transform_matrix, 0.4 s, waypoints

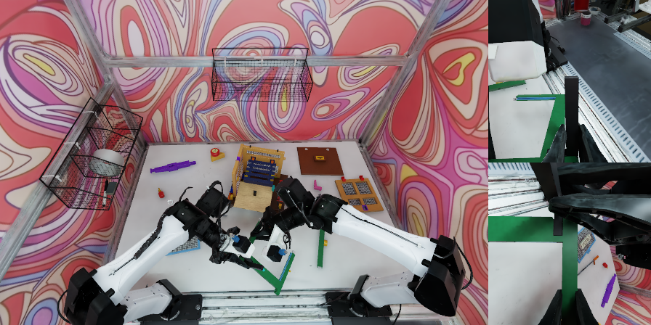R 160 27 214, -11 76 -64, 34 63 70, 14. L 76 57 227, -44 -74 -51, -86 51 0, 11. Camera -119 63 905, 63 -1 -77, -2 -100 -1
right matrix: -0.934 0.339 -0.112 0.160 0.138 0.632 0.763 0.027 0.330 0.697 -0.637 0.214; gripper: 0.014
left matrix: -0.255 -0.863 -0.436 0.076 -0.439 0.506 -0.743 0.057 0.861 0.002 -0.508 0.227; gripper: 0.011

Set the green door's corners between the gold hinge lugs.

right matrix: -0.923 0.339 -0.180 0.148 0.089 0.647 0.757 0.027 0.373 0.683 -0.627 0.213; gripper: 0.000
left matrix: -0.280 -0.862 -0.423 0.079 -0.413 0.506 -0.757 0.051 0.867 -0.037 -0.497 0.230; gripper: 0.000
